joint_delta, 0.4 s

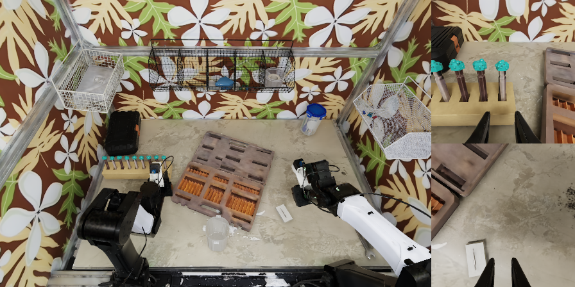R joints 15 68 44 -37 5 -2, 282 -238 109, 49 6 -87, 25 -96 8, 22. L joints -8 99 15 70 -9 -2, 376 275 75, 96 0 -27, 1 -100 1, 26. Camera -116 60 885, 63 0 -78, 0 -100 0

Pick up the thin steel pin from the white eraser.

R571671660239467520495 L500504506510494506501
